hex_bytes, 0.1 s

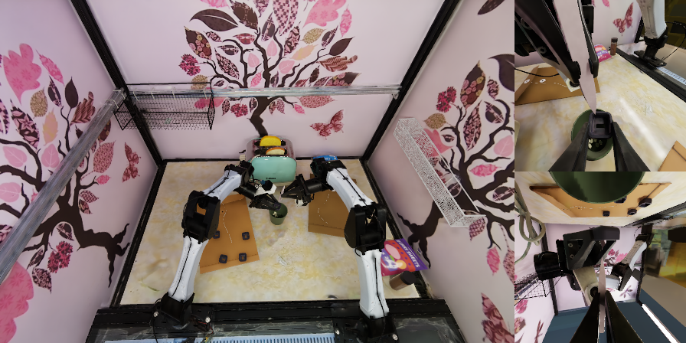R 104 700 485, -96 21 -18, 18 0 -98, 9. L 66 775 482, 86 37 -34, -37 1 -93, 30. Camera 907, 0 76 65, 100 0 0

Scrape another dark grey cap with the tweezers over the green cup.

7FA800800800800800FFF7FC806803800800800CAA
